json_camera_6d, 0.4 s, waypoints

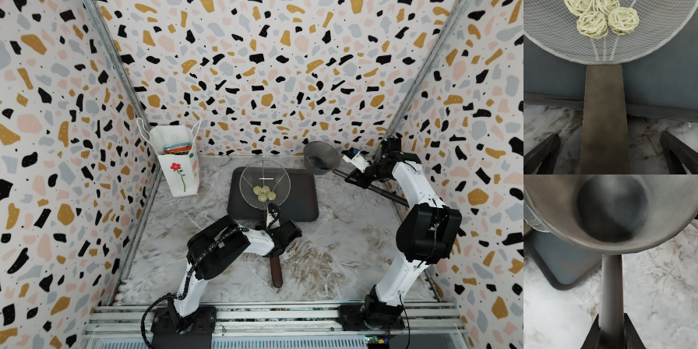R 344 15 911, -49 19 85, 67 -55 50, 18. L 37 216 969, -8 -17 98, 100 -6 7, 92. Camera 901, 2 -64 -77
{"right": {"position": [0.344, 0.015, 0.911], "rotation": [-0.562, -0.816, -0.137, 0.670, -0.546, 0.504], "gripper": 0.018}, "left": {"position": [0.037, 0.216, 0.969], "rotation": [-0.046, -0.983, -0.177, 0.996, -0.059, 0.069], "gripper": 0.092}}

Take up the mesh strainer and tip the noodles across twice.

{"right": {"position": [0.344, 0.015, 0.910], "rotation": [-0.562, -0.816, -0.137, 0.670, -0.546, 0.504], "gripper": 0.000}, "left": {"position": [0.034, 0.214, 0.972], "rotation": [-0.050, -0.982, -0.185, 0.994, -0.066, 0.082], "gripper": 0.093}}
